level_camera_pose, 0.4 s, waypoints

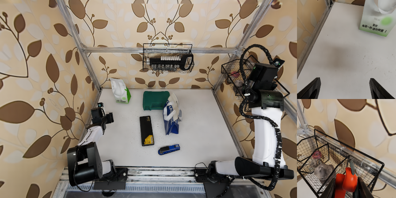R 544 396 432, 79 25 56, 59 -7 -81, 34. L -318 768 473, -14 67 73, 98 0 19, 80. Camera 888, 0 77 64, 100 1 0
R636599358579525556559493419034 L420692368486567573598500519080

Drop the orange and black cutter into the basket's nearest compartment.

R647602362581523555556498418000
